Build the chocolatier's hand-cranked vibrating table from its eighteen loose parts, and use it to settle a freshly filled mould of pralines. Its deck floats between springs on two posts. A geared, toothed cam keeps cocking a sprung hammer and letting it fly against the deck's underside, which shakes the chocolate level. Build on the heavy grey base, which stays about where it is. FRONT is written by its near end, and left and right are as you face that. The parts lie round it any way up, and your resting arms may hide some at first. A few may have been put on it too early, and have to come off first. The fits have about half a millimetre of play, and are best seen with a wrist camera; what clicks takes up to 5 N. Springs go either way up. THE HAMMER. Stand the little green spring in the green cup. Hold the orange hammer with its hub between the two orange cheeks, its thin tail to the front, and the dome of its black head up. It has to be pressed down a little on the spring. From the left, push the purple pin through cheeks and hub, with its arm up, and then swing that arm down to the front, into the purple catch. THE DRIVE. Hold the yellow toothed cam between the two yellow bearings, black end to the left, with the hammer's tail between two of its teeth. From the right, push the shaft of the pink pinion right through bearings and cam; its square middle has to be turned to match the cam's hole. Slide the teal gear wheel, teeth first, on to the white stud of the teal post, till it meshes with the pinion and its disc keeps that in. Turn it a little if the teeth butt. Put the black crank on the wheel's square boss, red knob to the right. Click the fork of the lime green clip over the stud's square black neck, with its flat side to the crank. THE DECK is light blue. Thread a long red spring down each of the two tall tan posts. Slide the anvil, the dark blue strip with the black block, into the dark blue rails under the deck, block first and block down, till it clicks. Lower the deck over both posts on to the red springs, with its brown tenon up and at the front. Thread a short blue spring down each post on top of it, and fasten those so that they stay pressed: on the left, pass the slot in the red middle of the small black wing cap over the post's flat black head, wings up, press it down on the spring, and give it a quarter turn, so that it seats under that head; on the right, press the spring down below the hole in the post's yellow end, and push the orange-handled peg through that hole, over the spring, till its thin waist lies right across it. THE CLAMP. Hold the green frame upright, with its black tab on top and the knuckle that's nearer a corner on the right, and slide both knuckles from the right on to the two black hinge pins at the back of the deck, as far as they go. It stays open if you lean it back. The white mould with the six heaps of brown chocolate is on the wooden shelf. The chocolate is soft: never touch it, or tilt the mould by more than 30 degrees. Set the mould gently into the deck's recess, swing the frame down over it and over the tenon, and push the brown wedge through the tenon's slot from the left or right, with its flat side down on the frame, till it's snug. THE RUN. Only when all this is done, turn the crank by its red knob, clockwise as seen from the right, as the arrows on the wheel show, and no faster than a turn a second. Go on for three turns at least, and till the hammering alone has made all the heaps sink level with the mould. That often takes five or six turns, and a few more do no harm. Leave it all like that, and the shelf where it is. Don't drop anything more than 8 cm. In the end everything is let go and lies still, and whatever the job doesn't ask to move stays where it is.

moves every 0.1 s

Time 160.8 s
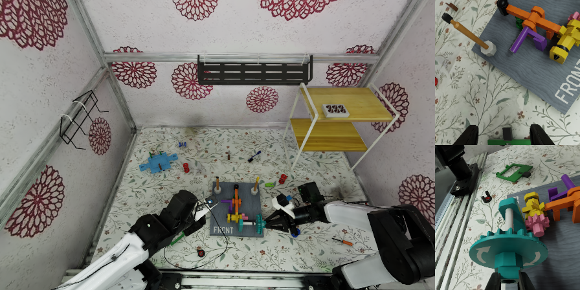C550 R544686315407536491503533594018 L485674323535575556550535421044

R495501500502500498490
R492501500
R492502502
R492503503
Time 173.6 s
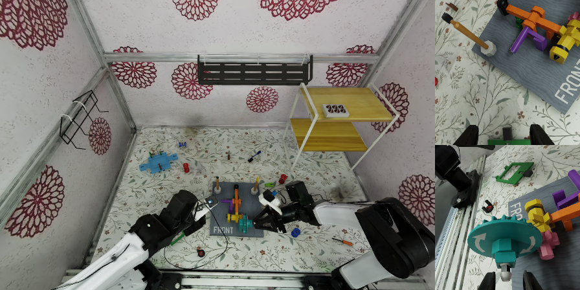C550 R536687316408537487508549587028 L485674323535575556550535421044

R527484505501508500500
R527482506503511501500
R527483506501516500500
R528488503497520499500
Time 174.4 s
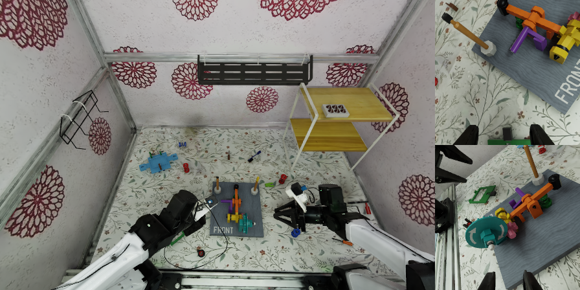C550 R553676321410538522540548578028 L485674323535575556550535421044

R529496505488527498500
R530498504487528498500
R530499505487528498500
R531500505488528498500
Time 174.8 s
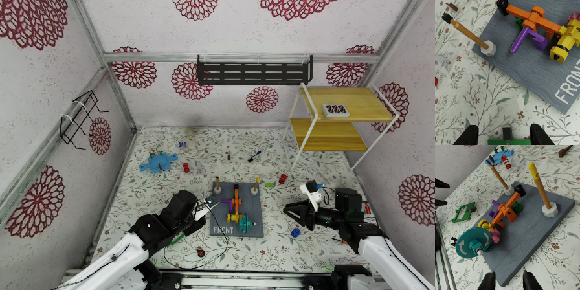C550 R562671323419540543559551562028 L485674323535575556550535421044

R532502506488528498500
R532504507489529499500
R533506507490529499500
R533507508491529499500
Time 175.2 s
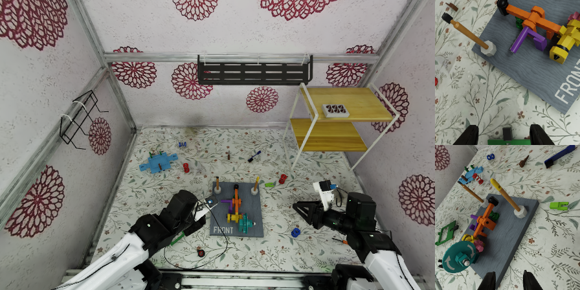C550 R571669325434544560574554541028 L485674323535575556550535421044

R535509508491530499500
R535510508491530499500
R536510508492530499500
R537510508492531499500
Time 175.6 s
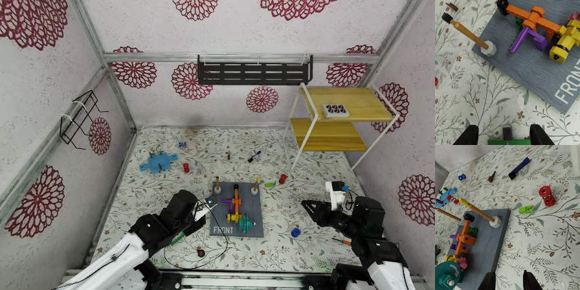C550 R579669327452548573582555518028 L485674323535575556550535421044

R537507508493531498500
R537505508494531498500
R537502509495531498500
R537498509497531498500
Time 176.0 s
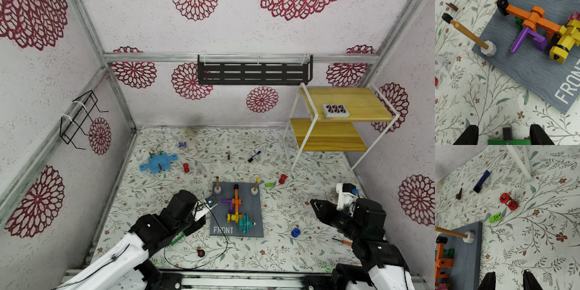C550 R589672329474556579584554490028 L485674323535575556550535421044

R537493510499530498500
R538490511500530498500
R538488512500530498500
R537488512500530498500
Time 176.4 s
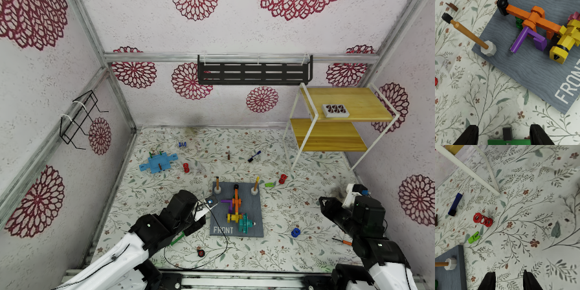C550 R598672331496560580579552466028 L485674323535575556550535421044

R536490511501530497500
R537492511502531497500
R537497511503531497500
R538499513504531497500
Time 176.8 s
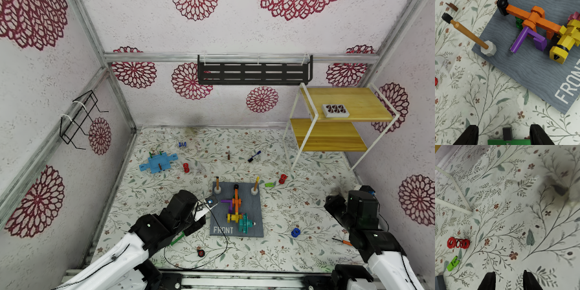C550 R607675332517566574568547443028 L485674323535575556550535421044

R539500514506531497500
R539503514506531497500
R538505513506531496500
R538508511505531496500
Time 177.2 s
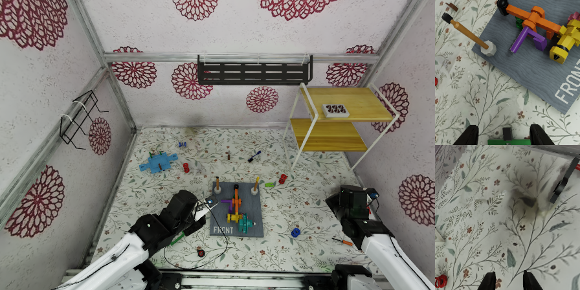C550 R616682335536569563551541425028 L485674323535575556550535421044

R538508510505531496500
R538506510505531495500
R536503511506530495500
R534500511507528495500
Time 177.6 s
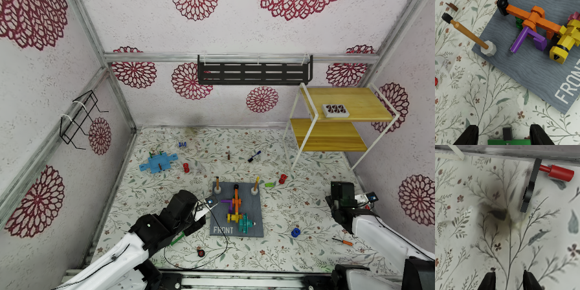C550 R623691336551572547532535412028 L485674323535575556550535421044

R531498509507524495500
R527497506506520495500
R523496505505517495500
R520496504505515495500
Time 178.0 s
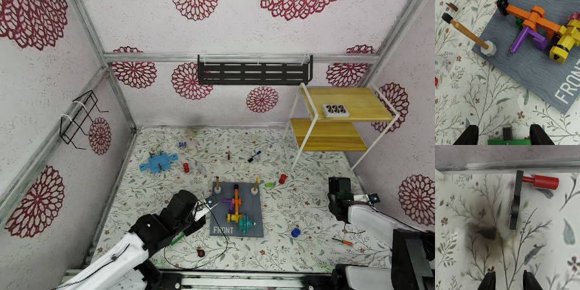C550 R629694337558572538518534408028 L485674323535575556550535421044

R518496503504513495500
R517496501503512495500
R516496502503512496500
R515497502503511496500
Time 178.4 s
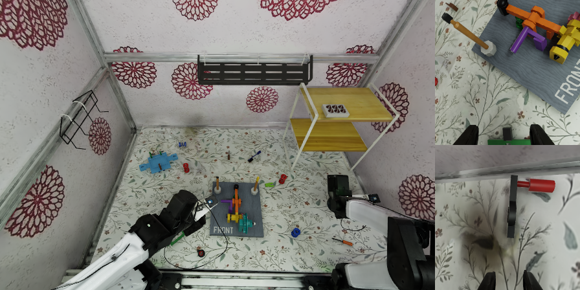C550 R631695339561572534511534407028 L485674323535575556550535421044

R514497501503510497500
R512496498502508496500
R511494498502506496500
R510493498502505495500
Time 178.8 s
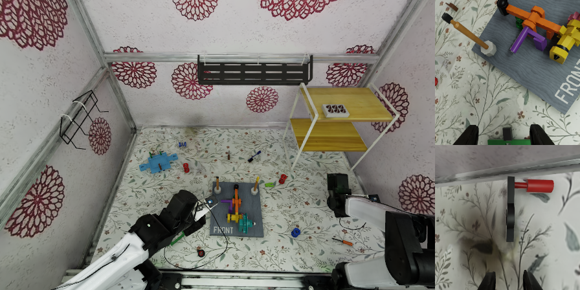C550 R632696339561572532508535407028 L485674323535575556550535421044

R510493498502505495500
R509493498502505495500
R508494499502504496500
R506496500501503497500
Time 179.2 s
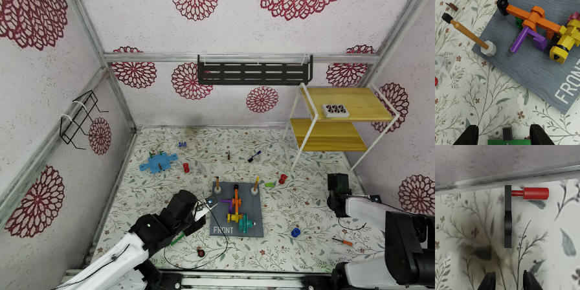C550 R633695338565570530506535407028 L485674323535575556550535421044

R503497501
R501498501
hold
hold
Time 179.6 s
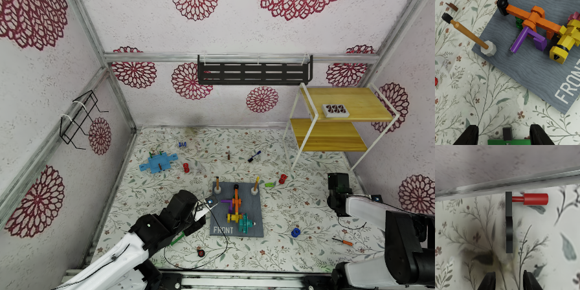C550 R634694338566569530505536407028 L485674323535575556550535421044

hold
R502504504502499501500
R504507509503498502500
R507512510503498502500
R507516509501497502500
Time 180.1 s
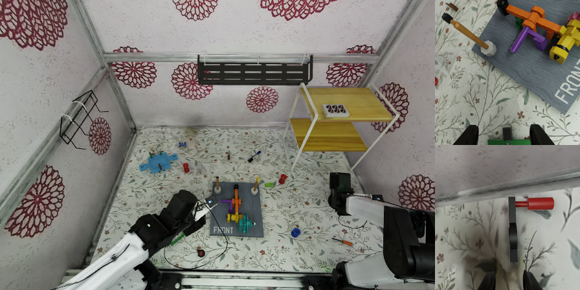C550 R637695340567567530503538408028 L485674323535575556550535421044

R504514507501497502500
R502513505500496502500
R501512503499496502500
R502513501498496502500
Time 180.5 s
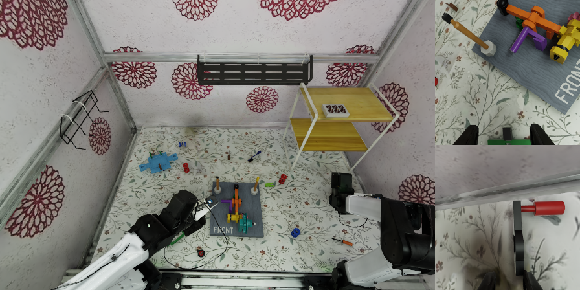C550 R639697342568567531503540408028 L485674323535575556550535421044

R501514500498496503500
R501514499497497503500
R500514497496497502500
R499513496496497502500
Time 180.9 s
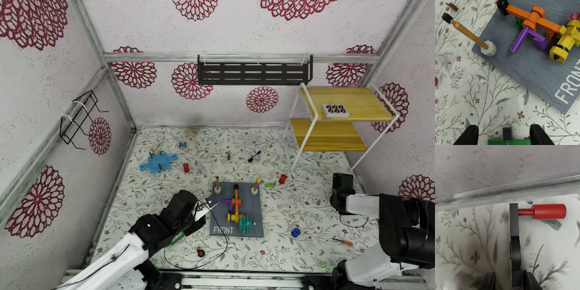C550 R641700342567567530503538408028 L485674323535575556550535421044

R498510497497497502500
R497508498498497502500
R496507498498497502500
R496507497498497503500
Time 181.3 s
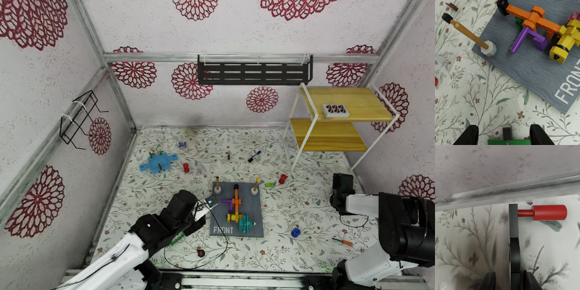C550 R641700342568567530503538407028 L485674323535575556550535421044

R496507497498497503500
R496507497498497503500
R497507497498497502500
R497506497
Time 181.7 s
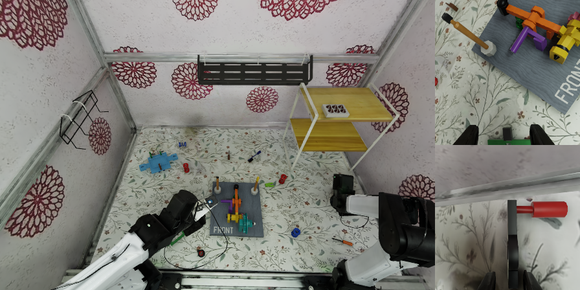C550 R641701342566569531505537407028 L485674323535575556550535421044

R498503498
hold
hold
hold
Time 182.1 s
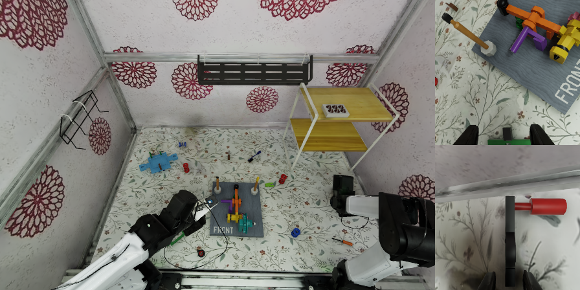C550 R640702342565569531505536407028 L485674323535575556550535421044

R500500499500501500473
R500500500500501500473
R500500500500500500491
R500500499500500500494
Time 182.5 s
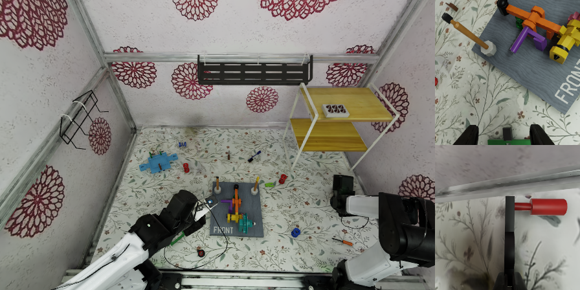C550 R640702342565569531505536407007 L485674323535575556550535421044

R500500499500501500494
R500500499500501500494
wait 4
R499497496497500501494
R497494492495499502494
R491487492494498505494
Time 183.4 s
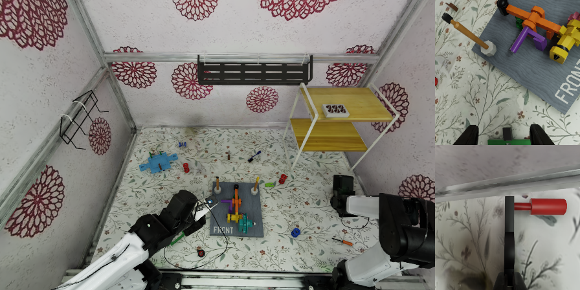C550 R640702341565570530505535407007 L485674323535575556550535421044

R485481493494496509494
R477477497496495515494
R470478498496495519494
R463482495495494523494
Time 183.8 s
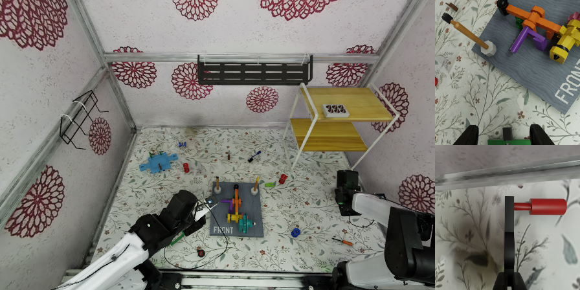C550 R635696339554580527503531405007 L485674323535575556550535421044

R457487491493493526494
R454487489492493528494
R453485489492493528494
R452483490493493528494
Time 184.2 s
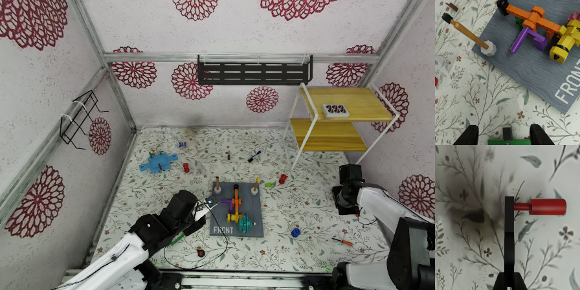C550 R624693336531592524501524403007 L485674323535575556550535421044

R452482490493493528494
R451481490494493529494
R452480491494493529494
R452479491495493529494
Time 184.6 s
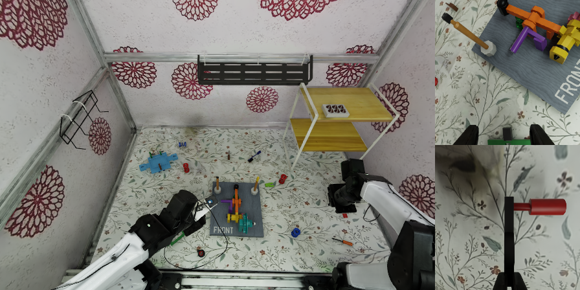C550 R612689335505598519501519402007 L485674323535575556550535421044

R452478491494493529494
R452478491494493529494
R452478491494493529494
R452479490494492529494
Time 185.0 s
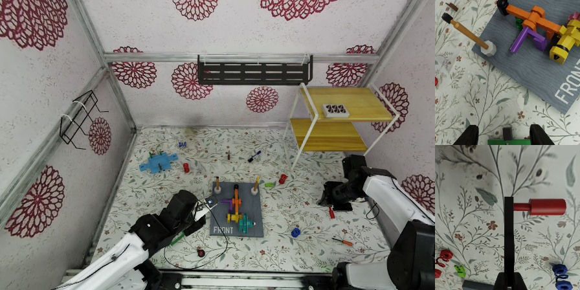C550 R601684333480597514500515401007 L485674323535575556550535421044

R452479489493492529494
R452478490494491529494
R452476491494491529494
R452475491494491530494
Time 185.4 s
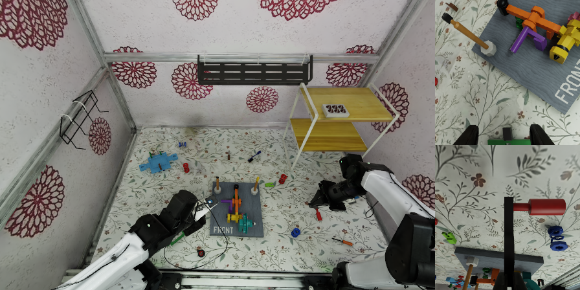C550 R589680331456590506503509400008 L485674323535575556550535421044

R452474491494492530494
R452473491495492531494
R453472490495493531493
R454471491495493531493
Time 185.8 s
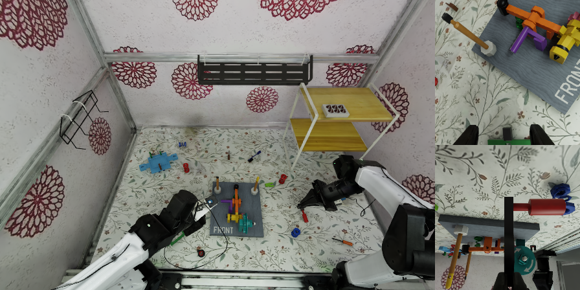C550 R579677329438578499508505400008 L485674323535575556550535421044

R454471493495493531493
R457477496497493529493
R461483498499494527493
R470497500500496522493
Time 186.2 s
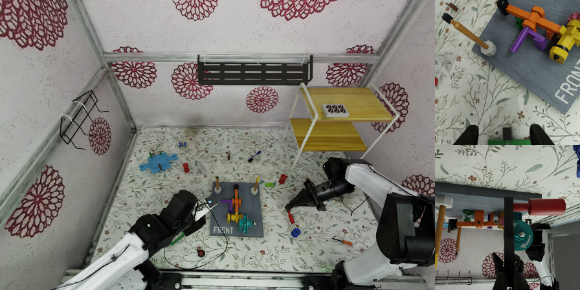C550 R567675328421560490515503401008 L485674323535575556550535421044

R477509500500497517493
R484510499501498513493
R488511500502499509493
R491508501502500507493
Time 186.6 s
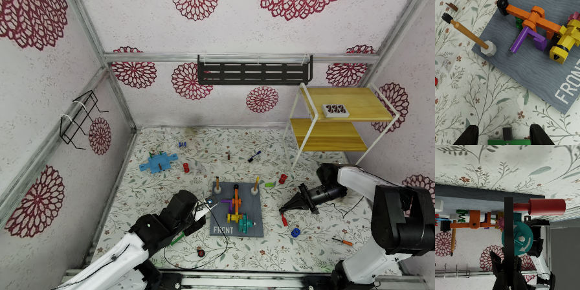C550 R564680328417554488517504401008 L485674323535575556550535421044

R493509501501500506493
R493508500500500506493
R493505499499500506494
R493503498499500506493
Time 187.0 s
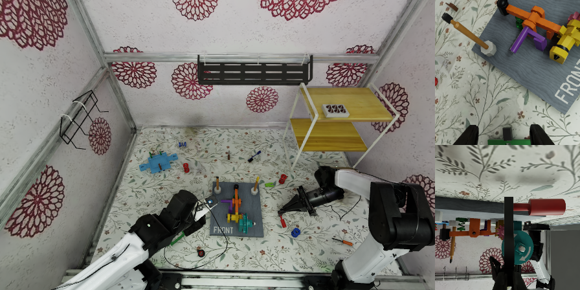C550 R564685328417554488517504402008 L485674323535575556550535421044

R493501498499500506494
R493502497498500506493
R493502497498500506493
R493500497499500506493
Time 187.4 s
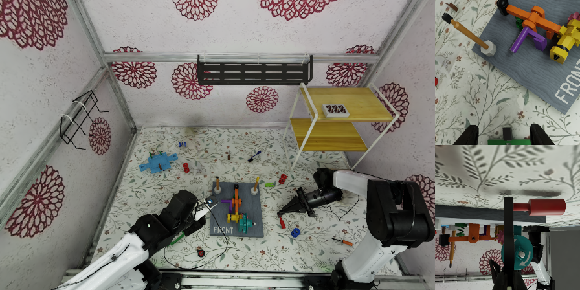C550 R564688328417554487517503401008 L485674323535575556550535421044

R493497496499500506493
R493496496498500506493
R493495496498500506493
R493495496498500505494
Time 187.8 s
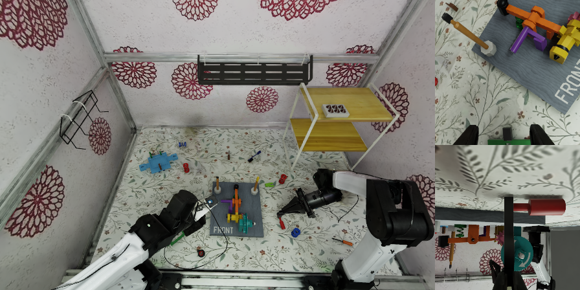C550 R564688327416554487517503401008 L485674323535575556550535421044

R494495496498500505493
R494495496498500505494
R494495497498500505494
R494495497498500505493
R494495497499500505493
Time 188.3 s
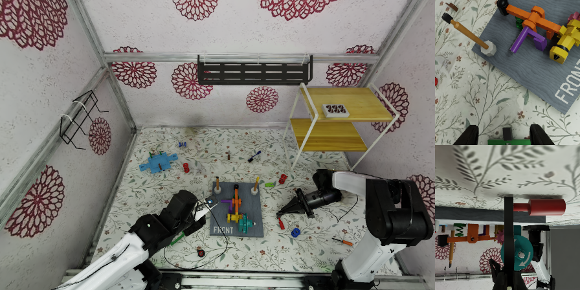C550 R563688327416553487517503401008 L485674323535575556550535421044

R496495497499500504494
R497496498
R499497499
R499498499
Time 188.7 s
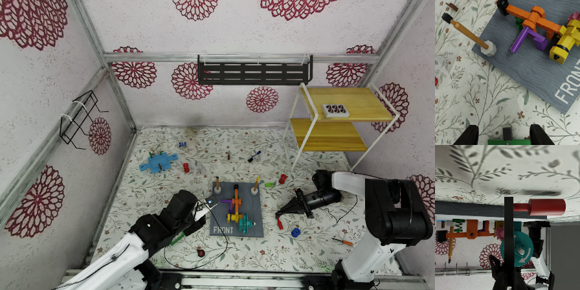C550 R562687327414549487517503401008 L485674323535575556550535421044

hold
hold
hold
hold
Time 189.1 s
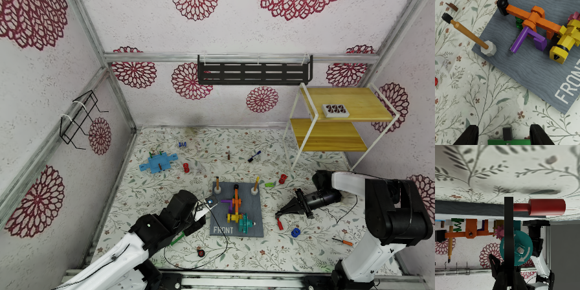C550 R562687326414549487517503401008 L485674323535575556550535421044

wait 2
R501503501
R501505501
R501507501
R501508501
R501507502
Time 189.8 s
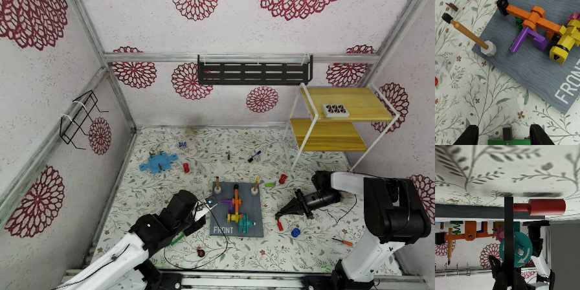C550 R562688326414549486517501401008 L485674323535575556550535421044

R501506502
R501505502
R501504501
R501504501
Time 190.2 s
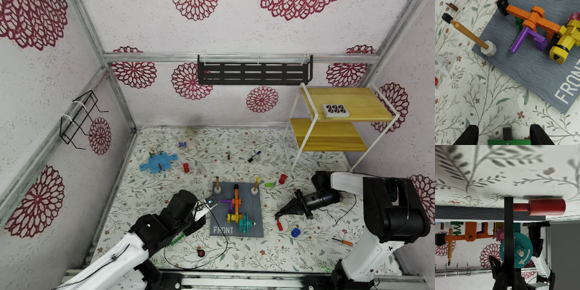C550 R562689326414549486517501401008 L485674323535575556550535421044

R501503501
R501503501
R501503502
R501503501
R501503501
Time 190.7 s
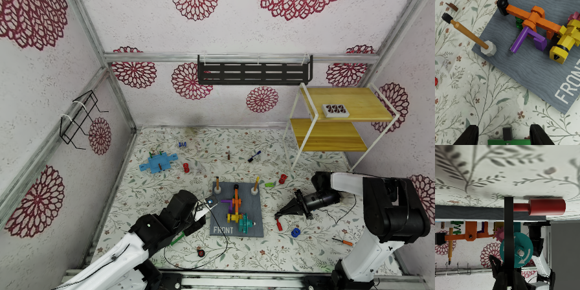C550 R562689326413548487516501401008 L485674323535575556550535421044

R501503501
R500500500500500500494
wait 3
R500501500500500500514
R500502500500500500514
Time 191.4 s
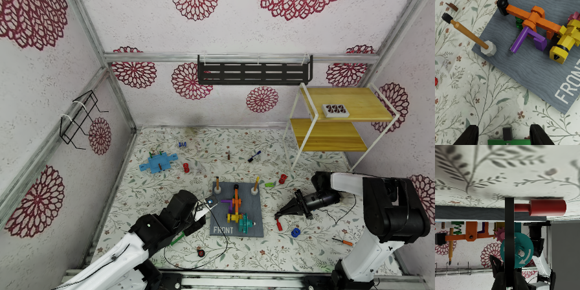C550 R562689327413548487516502401015 L485674323535575556550535421044

R500501500500500500511
R499499498
R499497498
R499497497497500501500
